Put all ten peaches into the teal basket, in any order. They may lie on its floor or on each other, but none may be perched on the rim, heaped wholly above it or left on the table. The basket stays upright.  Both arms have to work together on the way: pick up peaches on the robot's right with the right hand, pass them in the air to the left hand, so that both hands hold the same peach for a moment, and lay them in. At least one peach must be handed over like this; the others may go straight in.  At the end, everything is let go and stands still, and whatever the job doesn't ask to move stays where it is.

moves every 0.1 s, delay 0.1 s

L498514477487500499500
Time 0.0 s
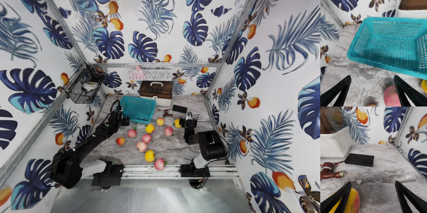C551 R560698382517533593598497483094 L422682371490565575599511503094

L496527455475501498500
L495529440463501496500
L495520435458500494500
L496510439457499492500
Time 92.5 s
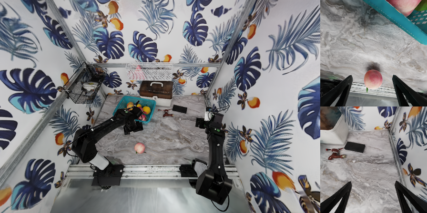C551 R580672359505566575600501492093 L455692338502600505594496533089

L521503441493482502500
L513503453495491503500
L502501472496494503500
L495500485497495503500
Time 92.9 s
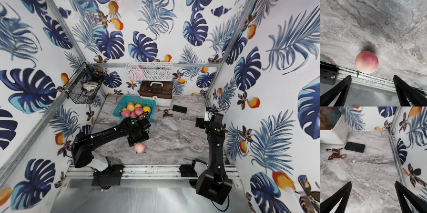C551 R580672359505566575600501492093 L464693323503600502592497540092

L492499493498495503500
L492500493498496503500
L492500494498497503500
L492500494498498503500
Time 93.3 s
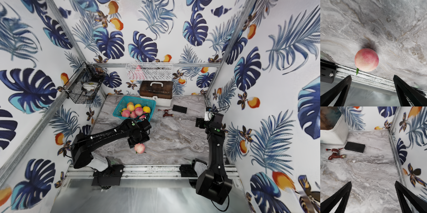C551 R580672359505566575600501492093 L463693322503600502590497543092

L493499495498498503500
L494499495498499503500
L496500497
L498500498
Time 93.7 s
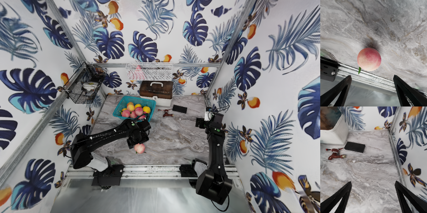C551 R580672359505566575600501492093 L462693321501600500590499544092

hold
hold
hold
hold
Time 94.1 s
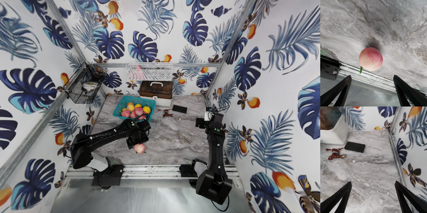C551 R580672359505566575600501492093 L461693321500600499589501545092

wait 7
L506515504503500496500
L512530508505500493500
L509551504504500494500
L505561502503500496500
L502554500502500498500
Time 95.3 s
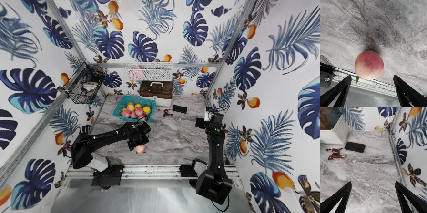C551 R580672359505566575600501492093 L461705320502600501589498545092

L501544499500500500500
L502526500
L501516499500500500500
L499510498500500501460
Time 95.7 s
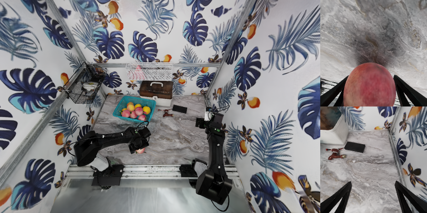C551 R580672359505566575600501492093 L460715320501600500589499545092

L497509497499500501460
L495508496499500502460
L495507496498500502460
L492505494497500504460
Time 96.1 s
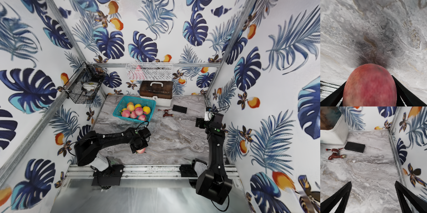C551 R580672359505566575600501492093 L461716320502600501590498545075

L489502492497500505460
L485488490496500507490
L482475488495500508490
L483452496499502508490
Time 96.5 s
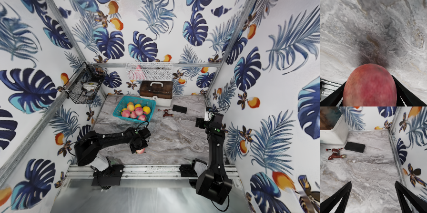C551 R580672359505566575600501492093 L458714318497600498589504545075

L488435506504505505490
L492429530517511504490
L492434548527517505490
L489449565533520507490
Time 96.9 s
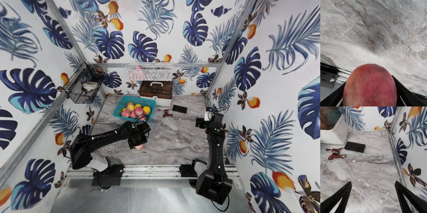C551 R580672359505566575600501492093 L460696324499600508592498540075

L488459577536520507490
L488465584537520507490
L492464588539520506490
L492466583537519505490
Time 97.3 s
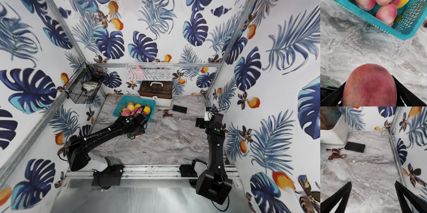C551 R580672359505566575600501492093 L456685344497593537597494523075

L490470576533516505490
L488480557522510505490
L489485543513504503490
L495490526508503501490
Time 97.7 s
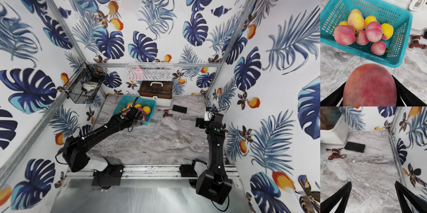C551 R580672359505566575600501492093 L451679365499581559599494510075

L500493517506502501490
L504493513505502500490
L505493511505502499490
L505493511505501499490
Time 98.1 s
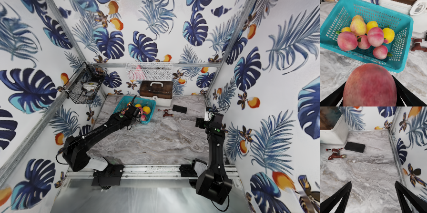C551 R580672359505566575600501492093 L449679366498580560599495509075

L505493511505501499490
L504494509504501499490
L502495507503500499490
L501496504
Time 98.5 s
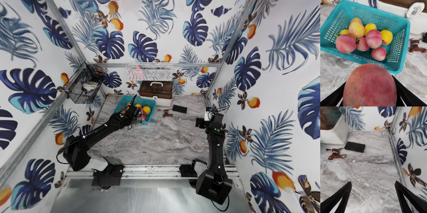C551 R580672359505566575600501492093 L451678369500578562600494508075

L500497503
hold
hold
L498501499
